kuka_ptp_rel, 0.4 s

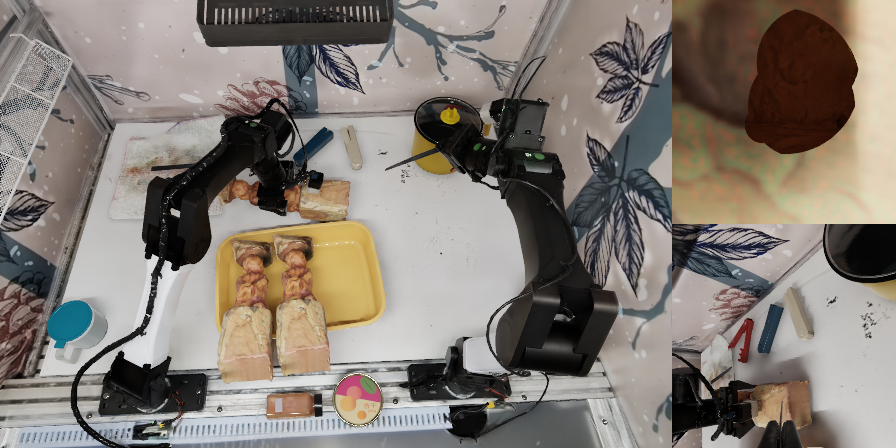R joints -10 81 73 -35 -31 36, 401 -284 261, 71 41 -57, -19 -67 -72, 1. L joints -26 142 127 -69 12 73, 439 52 38, 0 -22 -98, -99 16 -3, 76. Camera -129 -45 883, 50 -3 -86, -4 -100 1

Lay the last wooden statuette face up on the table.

R: GRIP(0.0)
L: PTP_REL {A1 -0.01, A2 0.27, A3 0.63, A4 -0.45, A5 -0.12, A6 0.05}
L: GRIP(34.6)
